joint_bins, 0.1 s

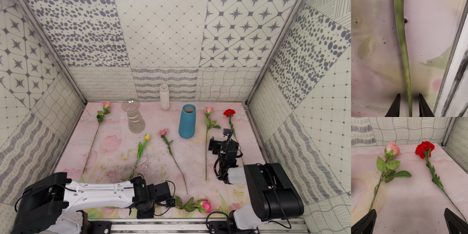R joints 5 92 22 47 14 3, 388 -315 75, 91 -17 -39, -17 -98 4, 95. L joints -73 95 53 -47 -2 15, 81 53 15, 0 0 -100, -100 -3 0, 26. Camera -46 -60 800, 63 0 -77, 0 -100 1

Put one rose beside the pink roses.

128 128 128 128 128 128 255 128 128 128 128 128 128 0
